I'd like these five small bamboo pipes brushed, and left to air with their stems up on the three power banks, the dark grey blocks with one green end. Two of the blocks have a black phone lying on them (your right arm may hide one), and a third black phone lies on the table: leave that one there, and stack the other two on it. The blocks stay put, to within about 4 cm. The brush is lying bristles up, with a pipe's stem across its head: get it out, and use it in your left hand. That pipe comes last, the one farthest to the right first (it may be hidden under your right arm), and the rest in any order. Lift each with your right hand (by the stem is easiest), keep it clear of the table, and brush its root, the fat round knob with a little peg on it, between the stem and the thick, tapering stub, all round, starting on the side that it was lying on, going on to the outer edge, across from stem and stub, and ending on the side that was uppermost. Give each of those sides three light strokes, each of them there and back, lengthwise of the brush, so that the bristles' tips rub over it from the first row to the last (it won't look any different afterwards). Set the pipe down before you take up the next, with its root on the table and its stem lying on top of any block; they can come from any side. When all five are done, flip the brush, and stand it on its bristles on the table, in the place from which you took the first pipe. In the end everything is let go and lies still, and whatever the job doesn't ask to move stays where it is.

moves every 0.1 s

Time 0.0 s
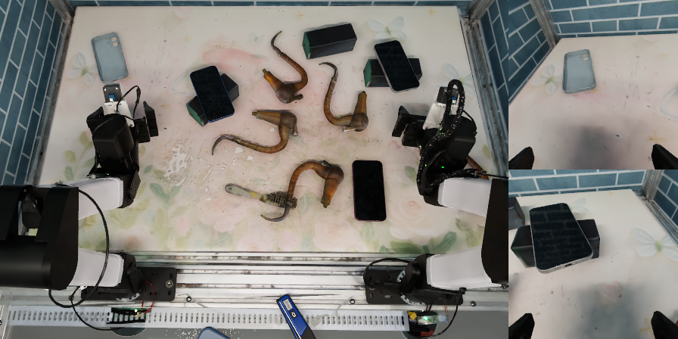C571 R591694353511544589599501487094 L417689354475537589597515521094

L512502514496500495500
L524503528491500490500
L540501543486498485500
L549500546483496483500
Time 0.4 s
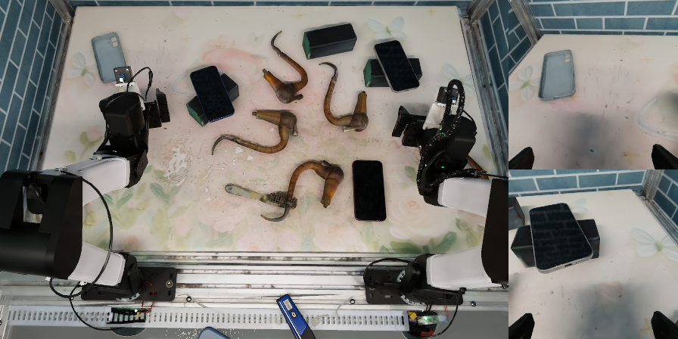C571 R591694353511544589599501487094 L427687365481545587598507518094

L554503534478493483500
L554509521474490485500
L552508505471488488500
L550504495471486491500
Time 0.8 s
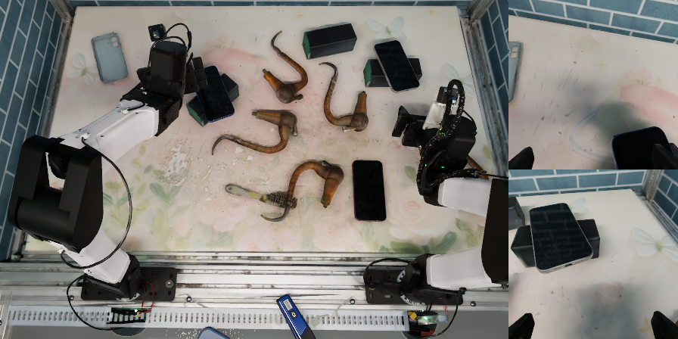C571 R591694353511544589599501487094 L449683377488563577598494520094

L545500481472485495500
L540497473473484498500
L526499468477485501500
L513500468480486504500
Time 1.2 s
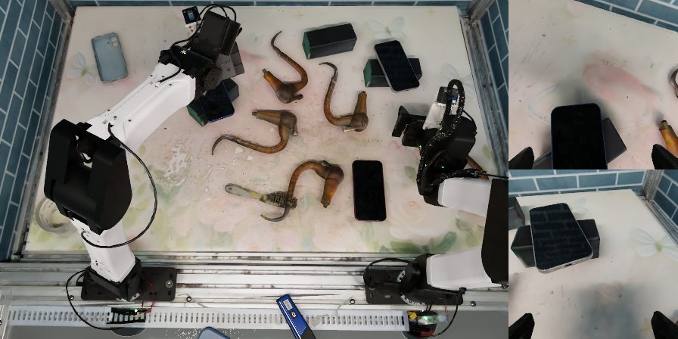C571 R591694353511544589599501487094 L468678374488577563596492528094

L496506473485489506500
L488507482490491506500
L485507489494493505500
L488504494496495505500
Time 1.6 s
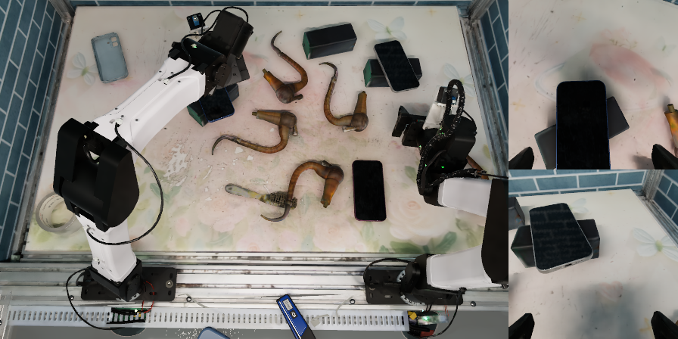C571 R591694353511544589599501487094 L469679369483582555594497534094

L490502497498496504500
L491501498498497504500
L493500500499497503500
L495499501
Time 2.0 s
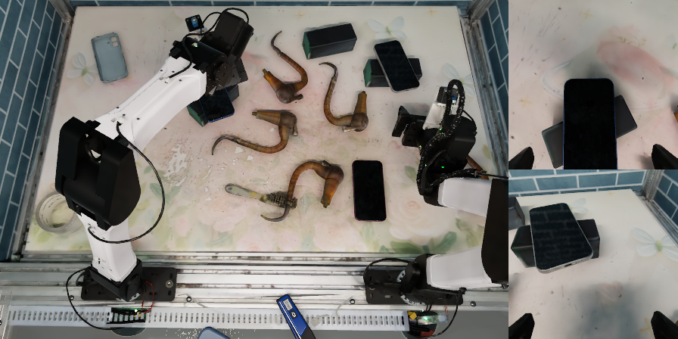C571 R591694353511544589599501487094 L467680369480583552593500536094

L497499501
L497499501
hold
hold
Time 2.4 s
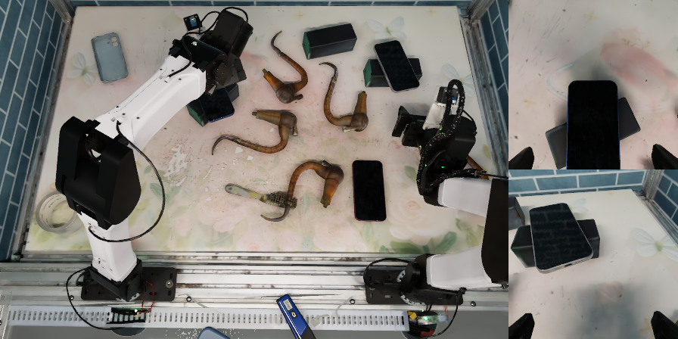C571 R591694353511544589599501487094 L466679369478582552593501537094

hold
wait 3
R500492515497499500500 L501511501
R501484529494498499500 L501521502500502500500
R500467544492497498500 L501532502
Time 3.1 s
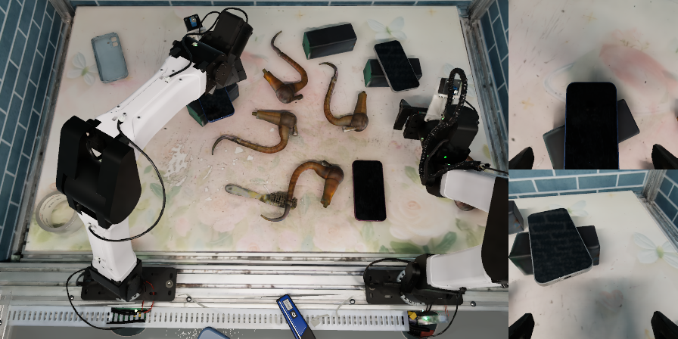C571 R592690359511545588599500487094 L466681369478582553593501537094

R499460548489495498500 L500541501
R495461539483494498500 L500540502
R493466530479493498500 L501534503
R490475524475493499500 L502525503502502499500
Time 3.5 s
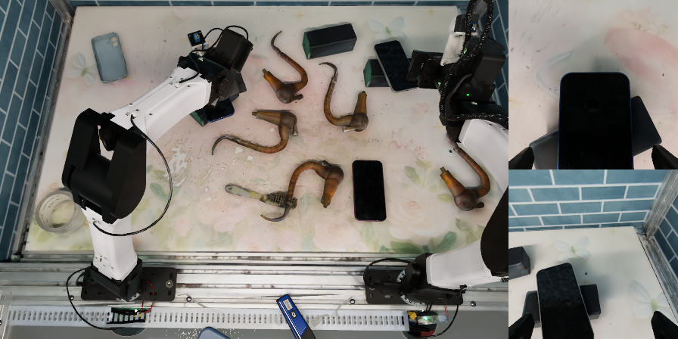C571 R593669377509549587600497491094 L466693369477583551593502537094

R489482522474492499500 L502520502502502499500
R488494522472491499500 L502515501
R488501521472491499500 L501513500
R487506516472491499500 L501511499
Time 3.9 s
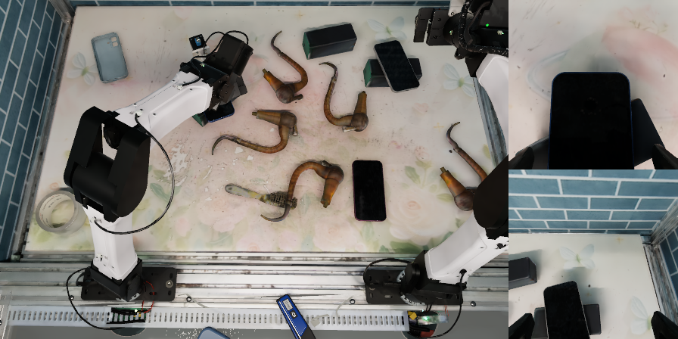C571 R592659391505564577600494498094 L466695370478582553593500537094

R486508511473490499500 L500510498
R484510501473490499500 L500509497
R484512494474490500500 L499509496
R482524483473489500500 L499509496
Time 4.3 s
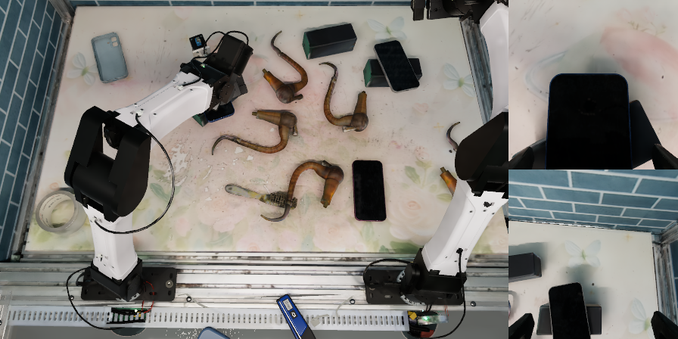C571 R590657398501577564599493507094 L466696370479582554593500537094

R481534477472489500500 L499509496
R480553470470488501500 L500507497
R480564468469487501500 L501503499
R482562468473488501500
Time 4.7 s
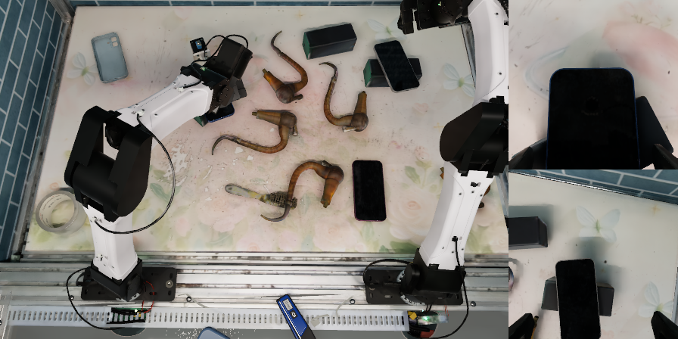C571 R585670394495590543598496518094 L466697370478582553593501536094

R484550473478490501500
R488528481487493502500
R491515487492495502500
R493511490494497502500
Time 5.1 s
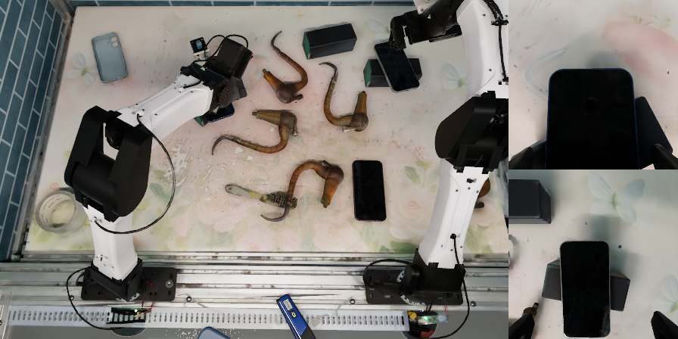C571 R583677390493594533597499524094 L466697370479582553593501536094

R494509491494497501500
R494509491494498501500
R494509491495498501500
R495506493496498501500
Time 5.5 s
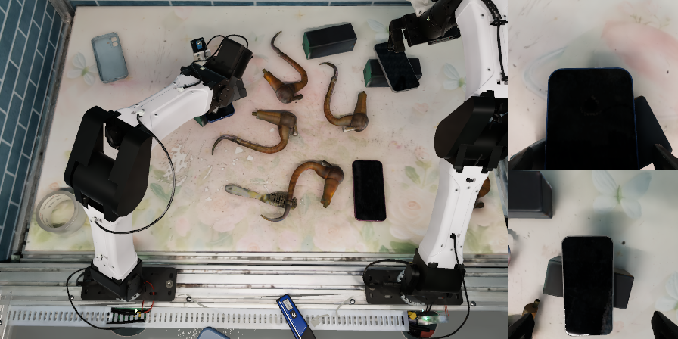C571 R583679389492595530597500525094 L466697370479582553593501536094

R496504496497499501500
R498502497
hold
hold
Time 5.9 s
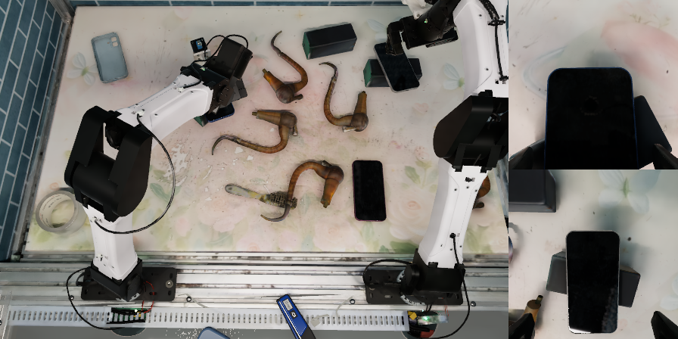C571 R582680388491596528597501526094 L466697370479582553593501536094

hold
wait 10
R500509502 L500501499500500500460
R500520503 L500500499500500500460
R500531503 L500500500500500500460
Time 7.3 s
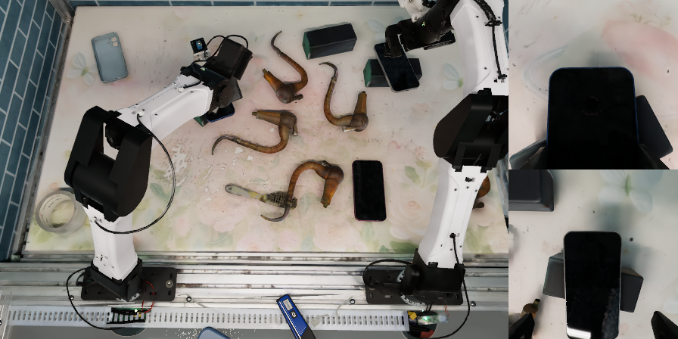C571 R582685388491596526597502526094 L466698369479582553593501536071

R500532503502501500500 L500500500500500500460
R500522506505501500500 L500500500500500500460
R500511508508501500500 L500500500500500500460
R500497510510501500500
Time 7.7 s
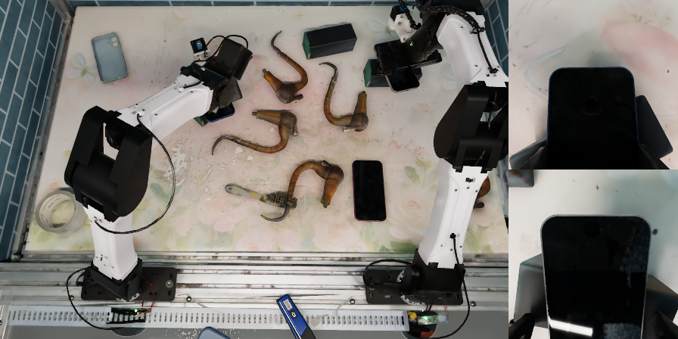C571 R582699386491597522597503526094 L466698369479582553593501536071

R500495509509501500500
R500497507506501500500
R501499504504501500500
hold
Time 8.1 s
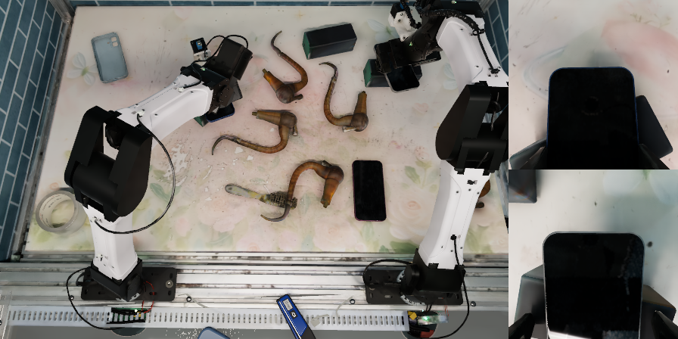C571 R581698389491596528597502526094 L466698369479582553593501536071

R501499499
R501499497
R502499497
R502499496
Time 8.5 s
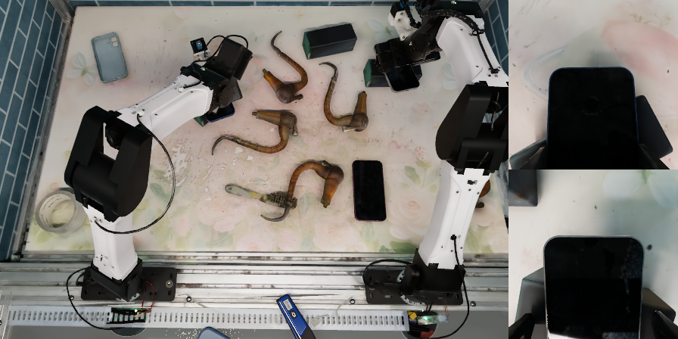C571 R581698389490595529596502526094 L466698369479582553593501536071

R502499496
R502499496
R502499496
R502499496
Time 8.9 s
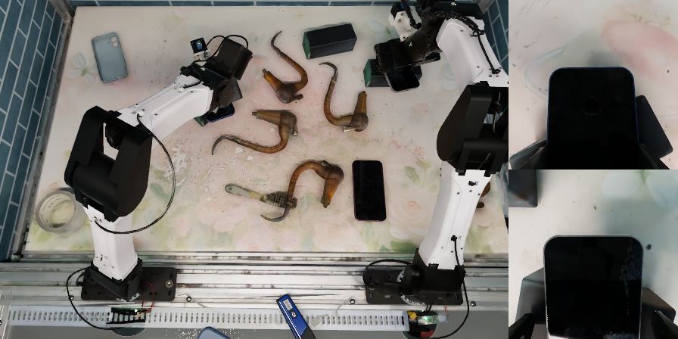C571 R581698389490595530597502525094 L466698369479582553593501536071

R502499497
R501499497
R501499497
R501499497
R501499497
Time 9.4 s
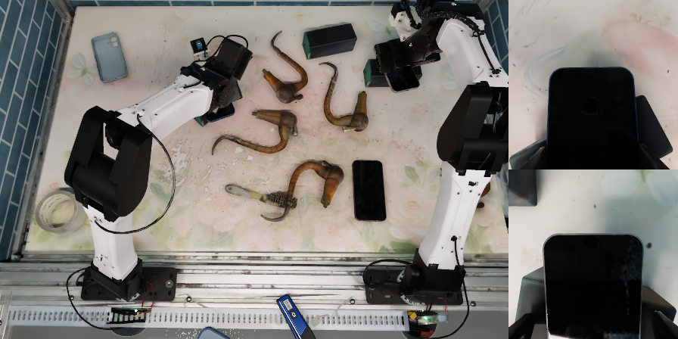C571 R581698389491595529597502525094 L466698369479582553593501536071

R500499498
hold
hold
hold
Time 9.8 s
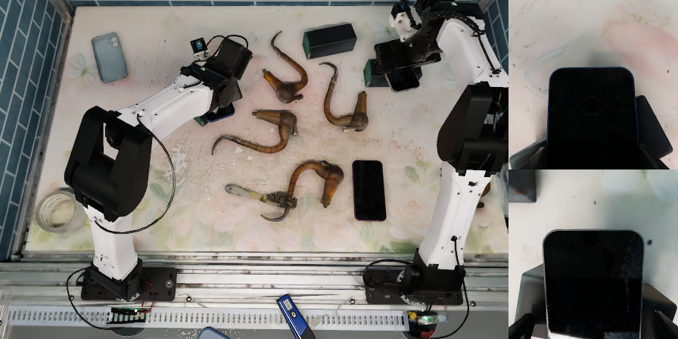C571 R581698388491595528597502525094 L466698369479582553593501536071

hold
hold
R500499501501500500460
R500499501501500500460
R501499502501500500460
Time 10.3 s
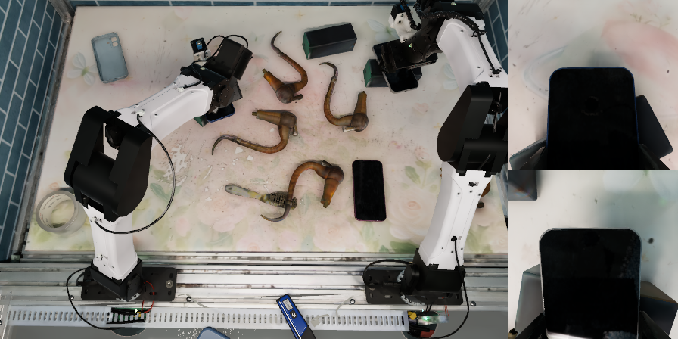C571 R581698388491596528597502525071 L466698369479582553593501536071

R501499503501500500460
R501499503501500500460
R501499503501500500460
R500499502
R501499502
R500499502
R500499502
R500499502
R501499502
R500499502
R500499502
R500499502
R500499502
R500499502
R500499502
R500499502
R500499502
R500499502
R501499502
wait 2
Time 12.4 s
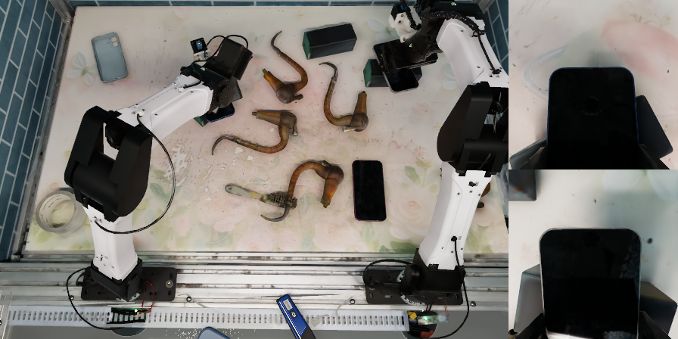C571 R581698388491596528597502525071 L466698369479582553593501536071

hold
hold
hold
R498489501
R498479500
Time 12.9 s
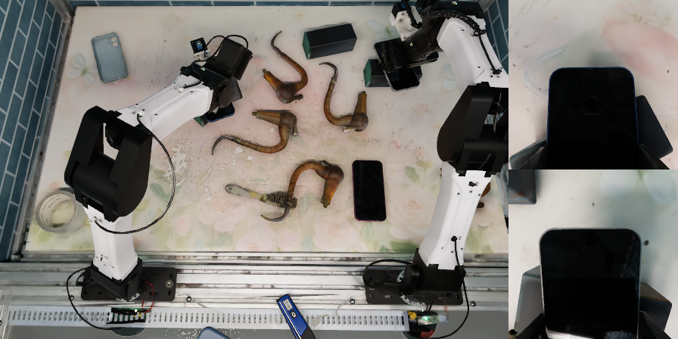C571 R582696389492595530597501525071 L466698369479582553593501536071

R491468491499501500490
R485466479497502500490
R472468457495505501490
R462463442496507501490
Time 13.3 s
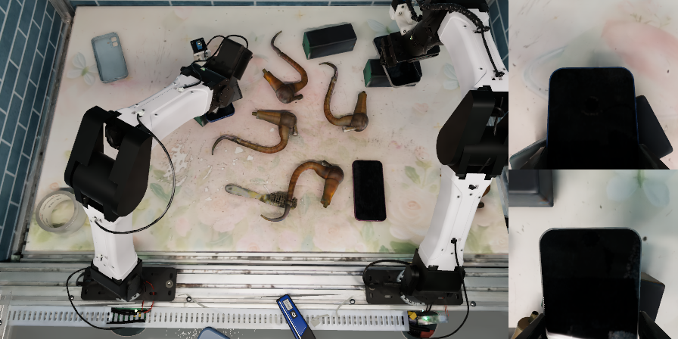C571 R577689384493596528597500524071 L466698370479582553593501536071

R458464429497509501490
R460468427499511501490
R469483423500513501490
R477495422499514501490
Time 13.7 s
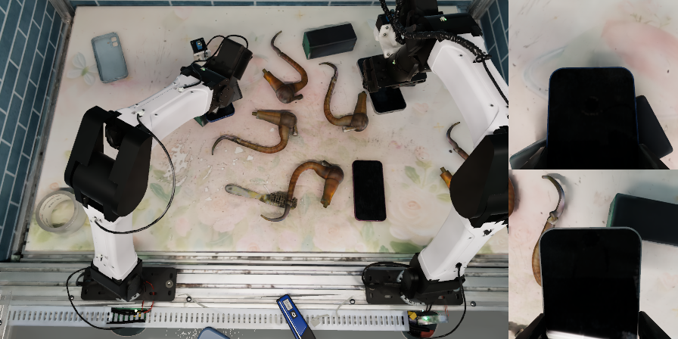C571 R563679359494596526598501519071 L466698370479582553593501536071

R485506421500515501490
R489511422501515501490
R495519423502515500490
R499524424502515500490
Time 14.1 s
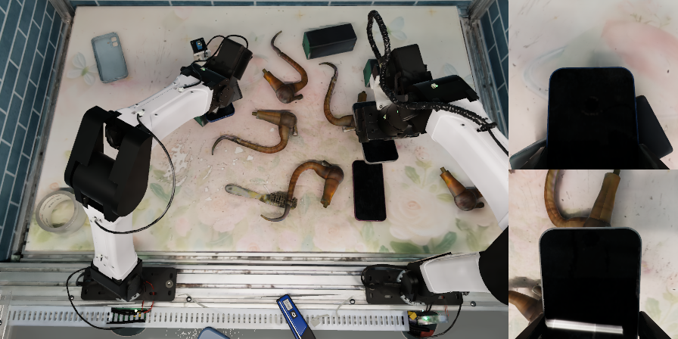C571 R558683332496596527599501510071 L466698370479582553593501536071

R505533433503515500490
R508539440503514500490
R509543460502512500490
R507544477502510500490
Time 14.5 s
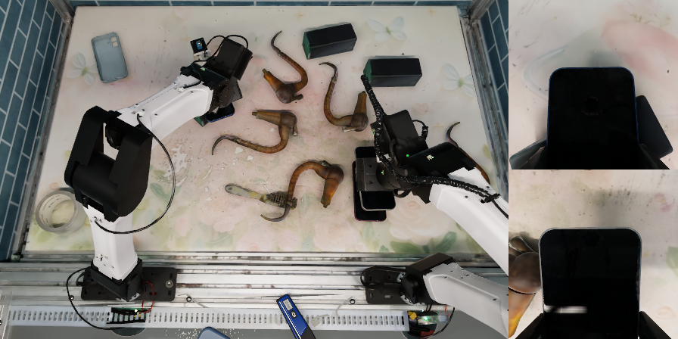C571 R559694312498596528600501502071 L466698370479582553593501536071

R505539493502508500490
R502535499503506500490
R501527502502504500490
R501524502501503500490
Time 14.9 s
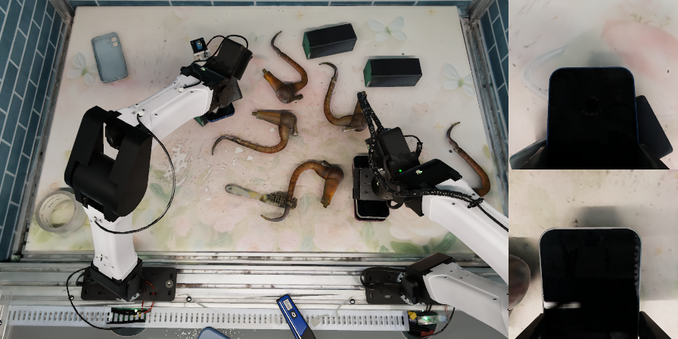C571 R559703311499596530600502498071 L466698370479582553593501536071

R502520500
R503517498
R504514496
R505512494498502498490
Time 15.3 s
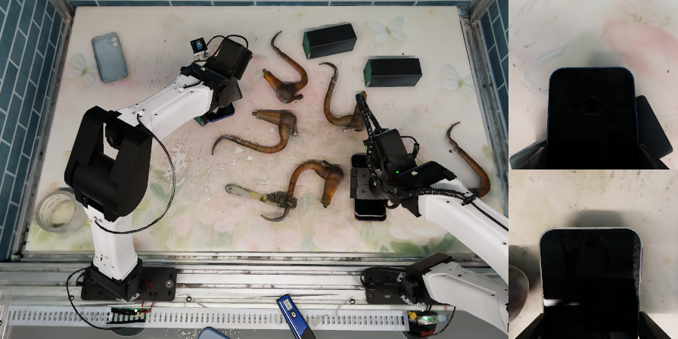C571 R559705312498595532600503498071 L466698370479582553593501536071

R505511493498502498490
R506511492497502498490
R506511492497502498490
R506511492497502498490
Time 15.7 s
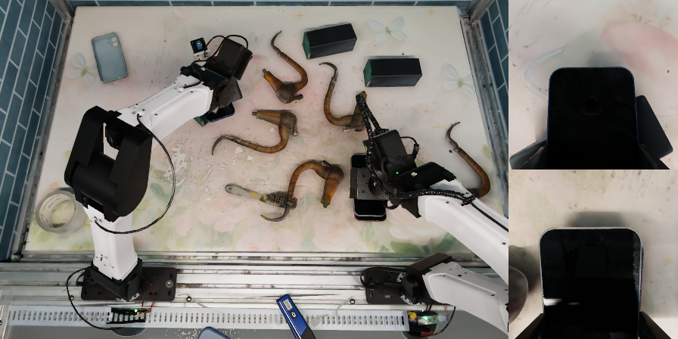C571 R559706312498595532600503498071 L466698370479582553593501536071

R505509493497502498490
R504506496498502498490
R502503497
R502503496
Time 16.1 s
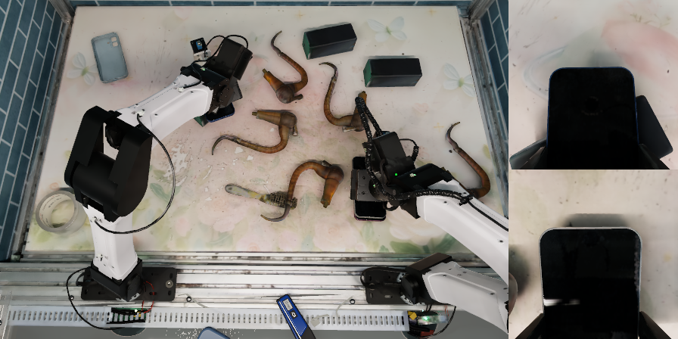C571 R560707312499595531600502496071 L466698370479582553593501536071

R501503495
R501503495
R501503496
R501503496
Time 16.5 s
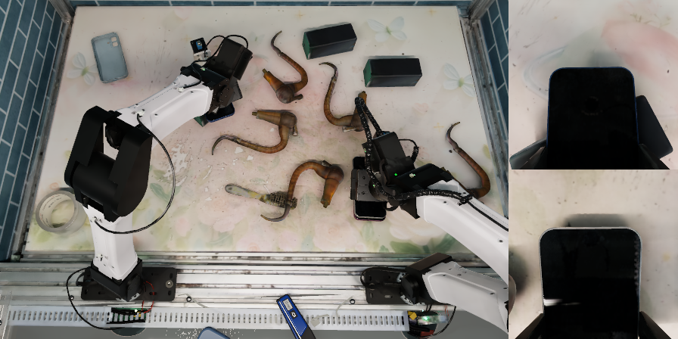C571 R560707312500595531600501496071 L466698370479582553593501536071

R501502496
R500502496
R500502496
R500502496
R500502496
R500502496
R500502496
R500502497
R500501498
R500501498
R500501498
R500501498499500500516 L501490500
R500501498499500500516 L502480500
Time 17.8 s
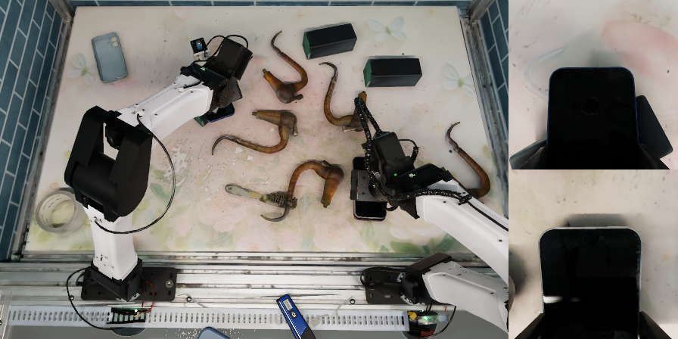C571 R560708310501596529600501496078 L466697369479582552593501536071

R500501498499500500514 L513471499500503500490
R498495507503500501500 L525463500501505499490
R496483513506500502500 L547463501503509498490
R496473513506500502500 L566469498504513498490
